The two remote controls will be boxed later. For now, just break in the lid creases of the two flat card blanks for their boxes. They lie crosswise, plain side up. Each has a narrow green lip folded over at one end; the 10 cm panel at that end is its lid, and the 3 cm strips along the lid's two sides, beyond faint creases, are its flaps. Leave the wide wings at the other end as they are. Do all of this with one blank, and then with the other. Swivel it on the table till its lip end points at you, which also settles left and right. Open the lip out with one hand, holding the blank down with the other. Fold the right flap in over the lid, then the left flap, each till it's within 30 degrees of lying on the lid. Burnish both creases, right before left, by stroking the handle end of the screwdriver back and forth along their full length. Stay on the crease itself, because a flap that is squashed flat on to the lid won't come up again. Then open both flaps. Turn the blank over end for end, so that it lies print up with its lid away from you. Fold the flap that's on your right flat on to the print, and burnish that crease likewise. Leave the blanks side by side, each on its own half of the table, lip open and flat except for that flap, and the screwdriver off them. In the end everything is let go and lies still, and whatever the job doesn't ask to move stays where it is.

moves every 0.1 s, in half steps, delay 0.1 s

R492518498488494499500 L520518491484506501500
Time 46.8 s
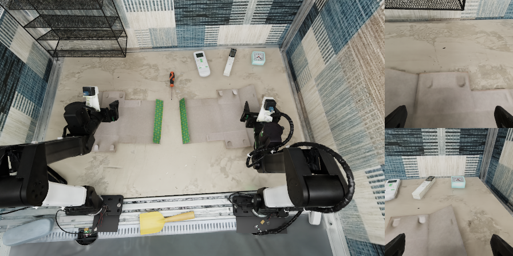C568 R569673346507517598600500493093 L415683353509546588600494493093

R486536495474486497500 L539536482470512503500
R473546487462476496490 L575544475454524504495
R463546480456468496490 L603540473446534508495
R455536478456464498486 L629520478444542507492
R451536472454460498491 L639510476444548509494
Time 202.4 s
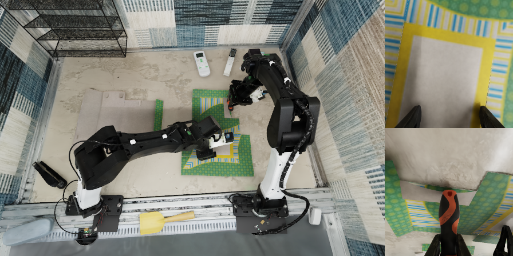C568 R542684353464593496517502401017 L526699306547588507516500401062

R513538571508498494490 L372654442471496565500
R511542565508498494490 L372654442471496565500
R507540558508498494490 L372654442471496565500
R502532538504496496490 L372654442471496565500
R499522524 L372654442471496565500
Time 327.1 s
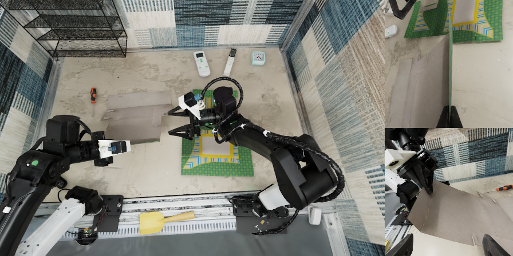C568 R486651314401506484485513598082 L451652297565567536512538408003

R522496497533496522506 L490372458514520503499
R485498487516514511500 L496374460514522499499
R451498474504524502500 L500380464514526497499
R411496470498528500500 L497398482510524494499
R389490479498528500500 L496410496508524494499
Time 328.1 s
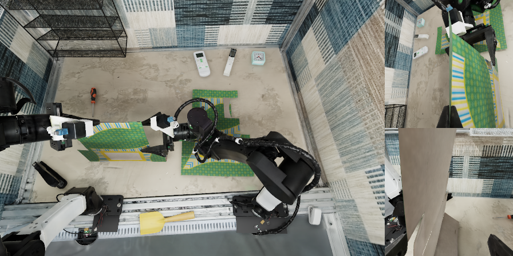C568 R460651298401502488488509599087 L444615302568563537502549413002

R497460430440514501500 L501480524498506496499
R507458434436510503500 L507488524494508494499
R507460444436508503500 L513496525490508494499
R505460480438508505500 L513506533486508493499
R504458508440510507500 L512508539484506495499
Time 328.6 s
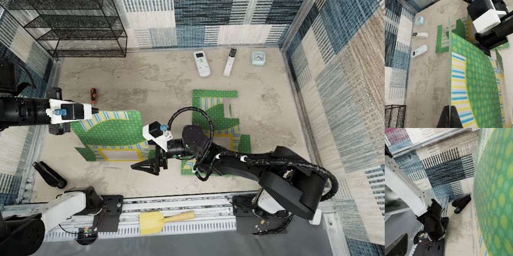C568 R459646286401499487488539591087 L443615308568565533501544410002

R507472520442510505500 L510516542484504495499
R509480518444508507500 L510524546482504495499
R509488520454506510500 L508540546476502495499
R511498525463506512500 L506550550474502497499
R506506534467504513500 L506564550470502497499
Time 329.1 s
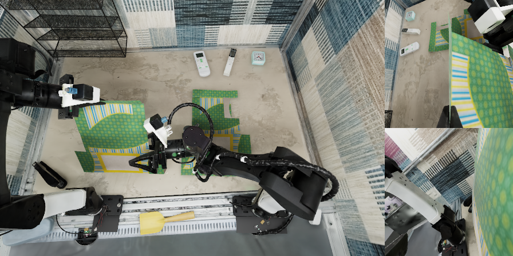C568 R459646288401497489490565575087 L444623318569569521501529404002

R504502536469502515500 L506576550468502497499
R504500540467498515500 L505570558470502497499
R506492542467498515500 L507562564472502499499
R514502555465496512500 L507558572474502499499
R521514561465494510500 L507556576476500499499
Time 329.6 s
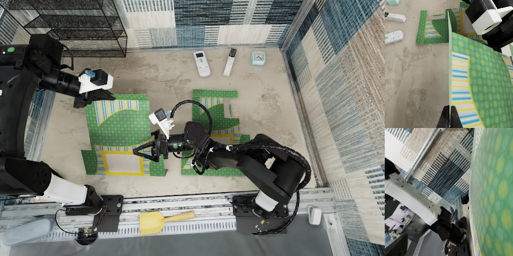C568 R460655299401496490491582556087 L444638333570571506500508400002

R543548570460494498500 L505564574476500499499
R561570573454494488500 L505572572476500499499
R585586570453498482500 L505580568476502497499
R599600565451502478500 L505584564476502497499
R584554538473504479500 L505588560478502497499
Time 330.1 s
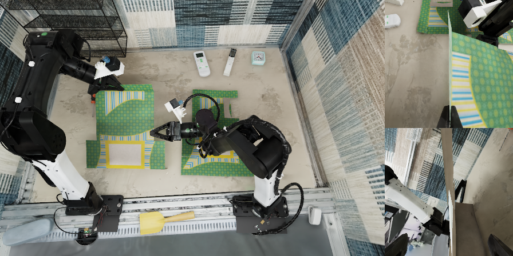C568 R475672317400504493502595530087 L444655350570571496501493400002

R566510509493502478500 L505590556482502497499
R521480483519494479500 L506588548484502497499
R491466474539486480500 L506586546486502497499
R477494477541484474500 L506582544488502497499
R473522475537484468500 L504580540488502497499
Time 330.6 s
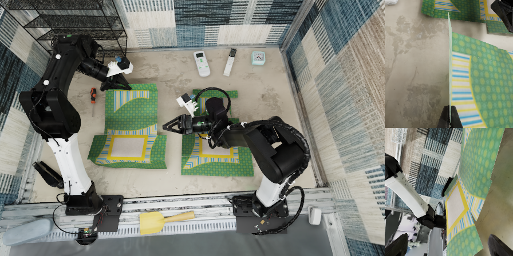C568 R478669317402516491511591539087 L444672360570571490501485401002

R477544475536484462494 L504574534490500498499
R481552479538486456494 L505570530494500498499
R481556481544484450493 L505560520
R483562481551480444500 L505554518
R483564483559476435494 L506534508
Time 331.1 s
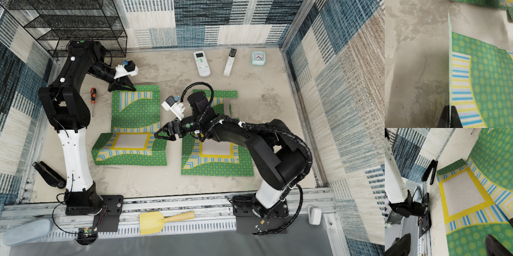C568 R472676314410541485524575561079 L443686367570570488502482402002

R483568487565472427500 L504520502
R476570489570470421493 L504508496
R474570489572468419495 L504504494496502498499
R470562489569470425493 L504504492
R464552492567472431495 L504504492
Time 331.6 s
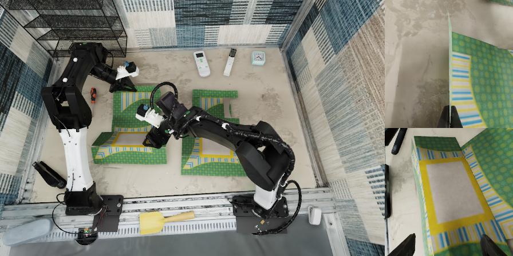C568 R460682311435575493528532591069 L443687368570571489502482402002

R462538492556478446494 L504504492
R460528494546482458500 L504504492
R470518495531488473500 L504504492
R472510497523494483500 L504504492494502498499
R490502502512500493500 L504504490494502498499
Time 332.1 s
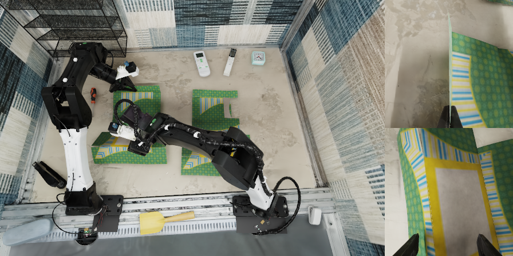C568 R449685307451587505517504599063 L443687368570571489502482402002

R498492506508504498500 L504504490
R504492508506504500500 L504502492
R504492508506504498500 L504500494
R504492506506504500500 L502500496
R504492508506504500500
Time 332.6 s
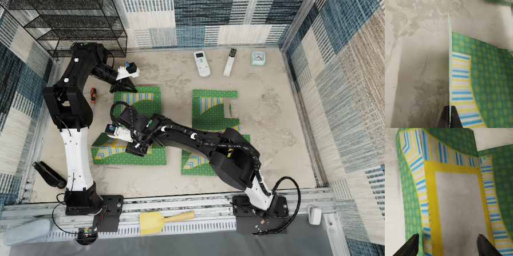C568 R448685307452587505516503599063 L444688367570570487501480402002

R504492508506504500500
R504492508506504500500
R504492506504504500500
R502492504
R502492502
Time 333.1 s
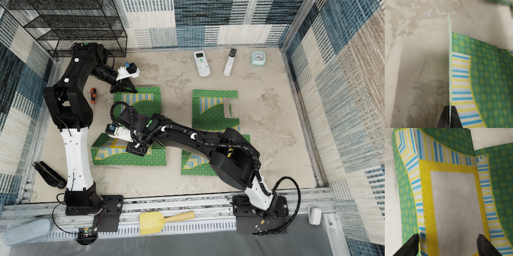C568 R448685308453588507517501599063 L444688367570570486501480402002

R500492500
R500492500
R500492498
R500492500
R498494500
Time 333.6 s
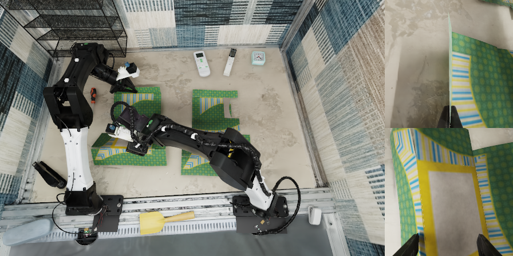C568 R449685308453588508517500599063 L444688367570570486501480402002

hold
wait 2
R489508520
R482516541502502502500
R477528531502500504500
R479548511502498502500
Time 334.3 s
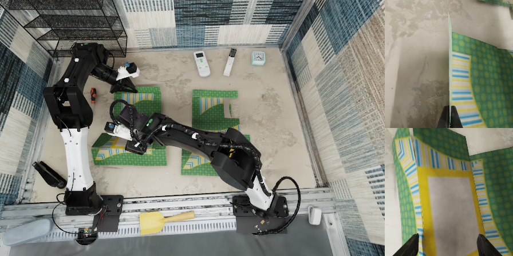C568 R446683311449586511519499598063 L444688367571570486501480402002

R488568489
R493578480
R497586472496496494500
R497586468496496494500
R505586478496498492500
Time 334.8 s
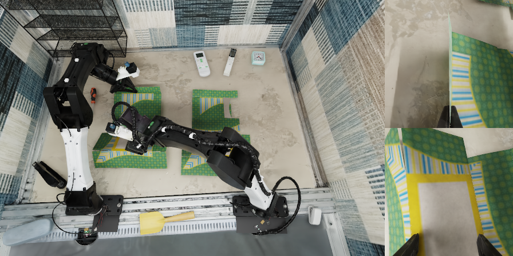C568 R446690309448585510518499598063 L444688367571570486501480402002

R508584490496500490500
R514588495495500486500 L502502500502502502499
R520596493493500482500 L506502502
R551614480487500469500 L502508506506502508514
R580630468482502455500 L501512512507502512513
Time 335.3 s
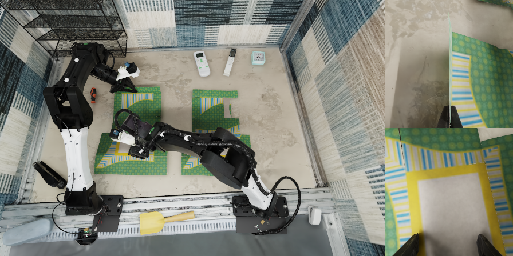C568 R448698307452587509518500598063 L444688367571570486501480402004

R586624466480502453500 L493524522514500511532
R500500500500500500500 L500500500500500500522
R500500500 L500500500500500500512
L502496496
R502504500
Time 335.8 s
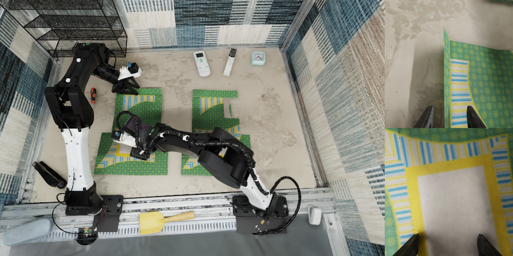C568 R448699307452587509518500598063 L445688368570570488500483401036

R502504498
R502504498
R535546486491500480500 L492508500500498504500
R567588473484500463500 L484518501500498506500
R584614466480500455500 L484524509504498506500
R600638458476500445500 L483526517508498506500
R586622464480500451500 L485538523514498505521
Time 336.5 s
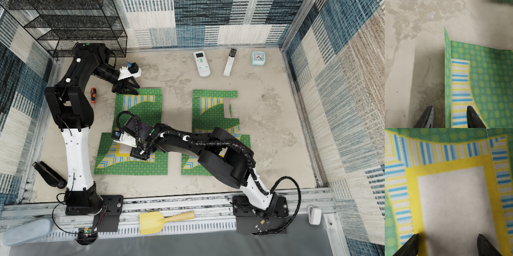C568 R448699307452587509518500598063 L445689369570571490500485401040

R573606469482500457500 L487550527516498503521
R571604469482500459500 L491554516512500505511
R572606467482500459500 L494544510510500504500
R572606467482500457500 L494540504506500504500
R574606467482500457500 L494534502
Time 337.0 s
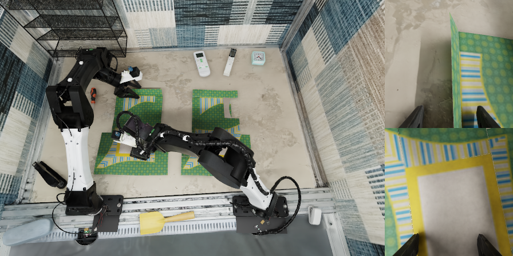C568 R448699307452587509518500598063 L445697370570571491500487401056

R574606467482500457500 L494526500502500504500
R574606467482500457500 L492524494500500502500
R572604467482500459500 L492502506504500502500
R572604467482500459500 L489482516508498502500
R572604467482500459500 L488474536518500503500
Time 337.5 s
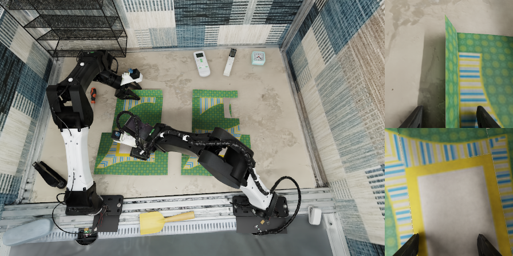C568 R448699307452587509518500598063 L445698370571570492501488401056

R572604467482500459500 L488466551528500501500
R572604467482500459500 L488484553530500499500
R572604467482500459500 L488508548530500497500
R572604467482500459500 L492520542528500497500
R572604467482500459500 L494524538526500497500
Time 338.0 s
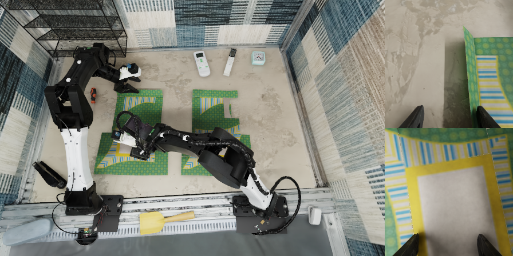C568 R448699307452587509518500598063 L444695378572570502501502400056

R572604467482500459500 L497524526520500499500
R572604467482500459500 L499520520516500499500
R572604467482500459500 L497520512512500501500
R572604467482500459500 L498522508508502502500
R572604467482500459500 L494526500506502506500
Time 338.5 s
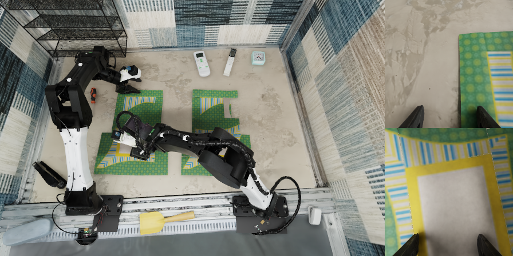C568 R448699307452587509518500598063 L444698379575566506502506400056

R572604467482500459500 L494528494502502510500
R555586474485500467500 L494510494500502510500
R537568480489500475500 L494490496499502512500
R500512494496498496500 L494462502499498514500
R466458508503498514500 L494436506499494512500
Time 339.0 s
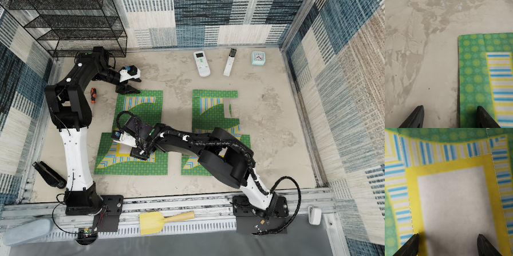C568 R448699307452587509518500598063 L444697379575566505502505400056

R484450503502498506500 L492422506487476513500
R502442498498498498500 L490416502475458517500
R508428504498506498500 L484428491461432518487
R507412514500512502500 L479440485453414520487
R510426548500540504500 L473462467445406522483
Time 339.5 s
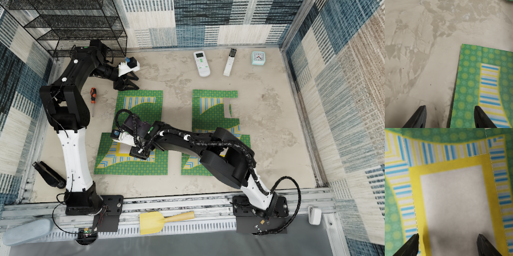C568 R449694307455589508519501598063 L443689375569572506527483405044

R519450577496566502500 L470478465441406523490
R535476602494588500500 L468486459439406523485
R551488618492602500500 L470488455439408525490
R559498621490606498500 L470484451441410525485
R561506615490606496500 L472480449441410525490
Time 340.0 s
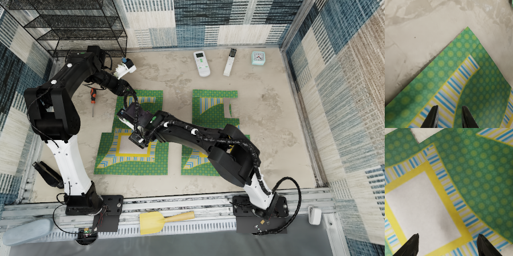C568 R455688323462589525562505578063 L440689364557582504571453448021

R563516607488604491500 L472480453447416524488
R568522597487602487500 L472480455451420524493
R566520593489596487500 L473502467463438520489
R566518591489592487500 L475520477473452517493
R550514584492576492495 L481528487487474513500
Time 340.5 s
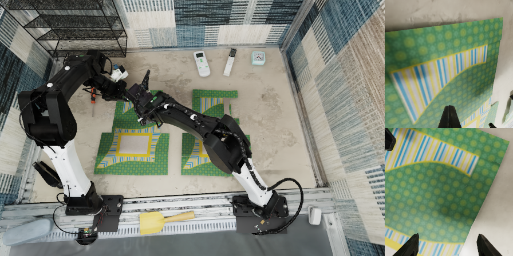C568 R464689343483592536596506528063 L437691356549587497587451498000

R534512580496560496495 L484530497500490510500
R517530563500540498500 L486514507508498510500
R506548552502526500500 L485504511510500508500
R503554520500510496500 L488500509510500508500
R502550502498502494500 L488500509508500508500
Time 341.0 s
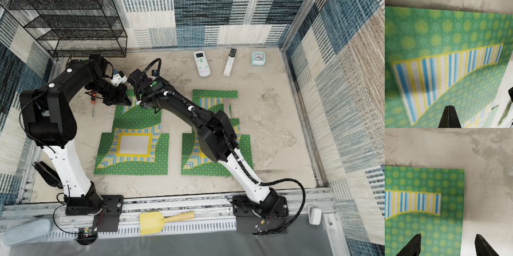C568 R466693356492592539600508503058 L437694354548587497587452503000

R500526500 L488500507508500508500
R496510504 L488500507508500508500
R496504506 L488500507508500508500
R496504506 L490500508508500508500
R496504506 L490498506506500508500
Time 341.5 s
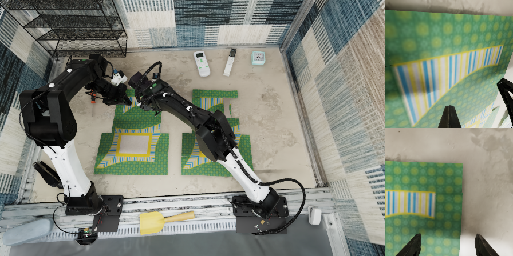C568 R467695355493592538600507502058 L437694355548588498588453502000

R496504506 L492496504506500506500
R496504506 L494492504504500504500
R496506506 L498490502
R498506502 L500488502
R498506500 L500488502
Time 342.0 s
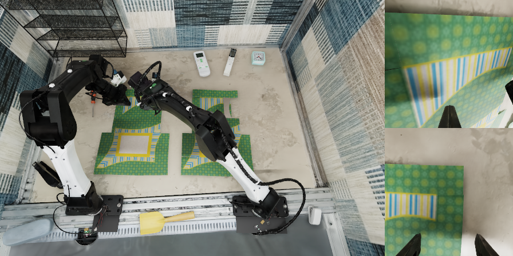C568 R466695356493592539600507502058 L435695355545589499589455502000

L500492502
hold
hold
hold
hold
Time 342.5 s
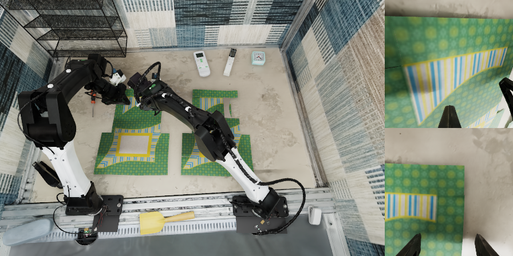C568 R466696356493592539600506503058 L435694355545589499589455501000

hold
R494508498502498502500 L508512498500502500500
R486516493504498504500 L516526497502504500500
R490526498 L508536496
R496526500 L502542496500500500500
R494516502502498506500 L494548496496500502500
R490522498498498508500 L492558492494500504500
R478520493495494512500 L485574473484500509500
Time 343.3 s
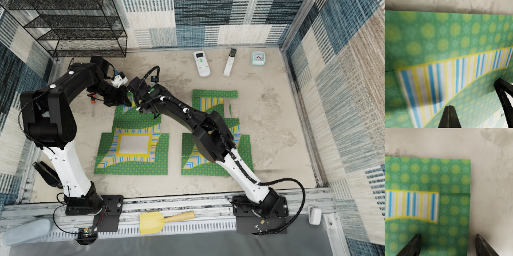C568 R465699355493591541600506503058 L436697355545590500590455500000

R464518490495492518500 L476590455475500515500
R446504490497488526500 L476584451473500517500
R430490489499486532500 L478576451473500515500
R433486485497486528500 L480568459477500513500
R429484481497484528500 L481562467479500511500
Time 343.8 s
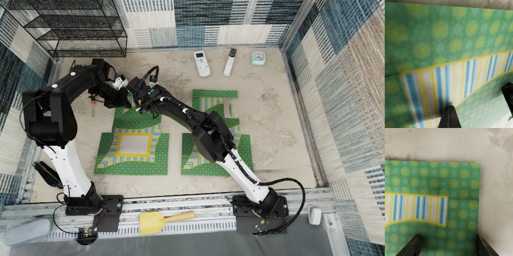C568 R463699356490590543599509504058 L436699354543590499590457501000

R437484485497486528500 L481562467479500511500
R444484489497488526500 L481562467479500511500
R446482490497488526500 L481562467479500513500
R448480490497488524500 L481562467479500513500
R452478488495488524500 L481562467479500511500
R457476486493490522500 L481562467479500511500
R456468488493490522500 L481562467479500511500
R458460488493490522500 L481562467479500513500
R466458492493492518500 L483562467481500511500
R474460497495494516500 L483562467481500511500
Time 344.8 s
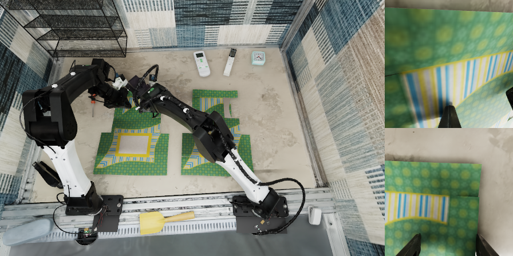C568 R462695356488590541599511505058 L435700354543590498590457501000

R502472502498500504500 L483562467481500511500
R534492506498506490500 L483562467481500511500
R554512504497510482500 L483562467481500511500
R568522509499514476500 L483560467481500511500
R546530510499510486500 L483560467481500511500
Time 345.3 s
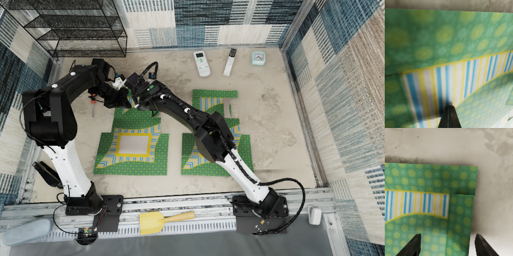C568 R464694355492591541600507504058 L435700354543590498590457501000

R522538507498504496500 L483562467481500511500
R504544502494498506500 L483560467481500511500
R490542502491494514500 L483560467481500511500
R472528495491490520500 L485560467481500511500
R458516488491486524500 L483562467481500511500
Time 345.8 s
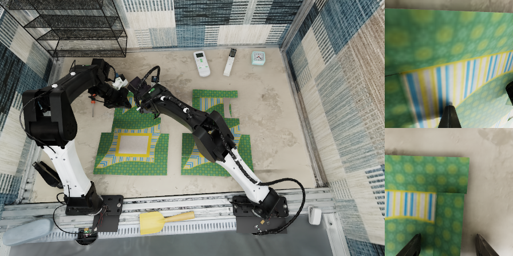C568 R465699355492591541600507504058 L435700354543590498590457501000

R447500488493486526500 L483562467481500511500
R434486489495484530500 L483562467481500511500
R447484488493486526500 L483562467481500511500
R459482486493488520500 L483560467481500511500
R472478493491490516500 L483562467481500511500
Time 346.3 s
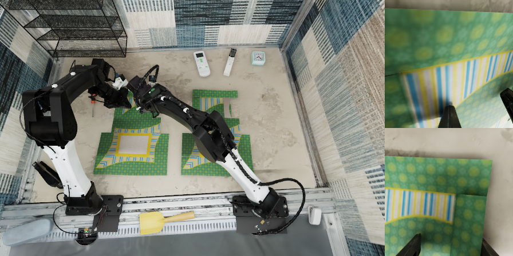C568 R461698355485591539599514507058 L435700354543590498590457501000

R476472497489490518500 L485560467481500511500
R478472499487488519500 L483562467481500511500
R490482498485488515500 L483560467481500511500
R496490498485488513500 L483560467481500511500
R500490504485488515500 L483562467481500511500
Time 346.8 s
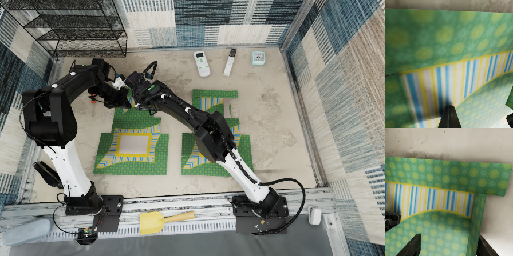C568 R456693354474590535597524511058 L435700354543590498590457501000

R494490506487488517488 L483560467481500511500
R486486507489488520488 L483562467481500511500
R484498501487486521483 L483560467481500511500
R484512497483484523489 L483562467481500511500
R486520499485486523486 L483562467481500511500
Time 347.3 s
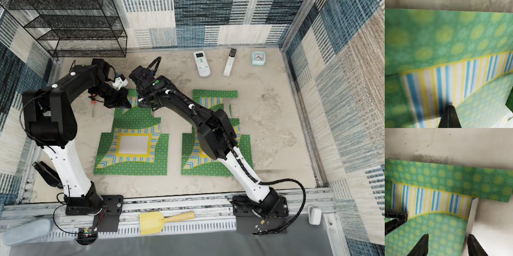C568 R455692355464589527593533513035 L435700354543590498590457501000

R486522503487488523491 L483560467481500511500
R488528507493490520493 L489548475486500507500
R487526513497492520500 L495536484490500504500
R490532504497492514500 L508498500498500494500
R492532494498492510500 L519460515507500484500
